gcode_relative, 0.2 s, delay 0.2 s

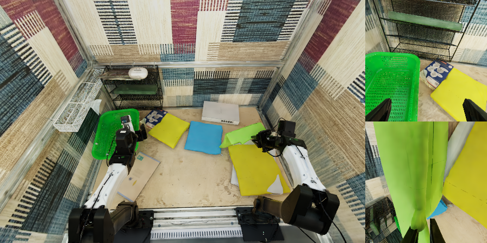R 330 -333 186, 63 27 -73, -70 -21 -69, 16. L 387 305 246, 96 7 -28, 10 -99 9, 91. Camera -112 60 890, 63 -1 -77, -3 -100 -1

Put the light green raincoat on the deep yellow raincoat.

T1 G91 G1 X-45.1 Y-10.4 Z-7.3 A-0.7 B0.3 C1.3 S0.0
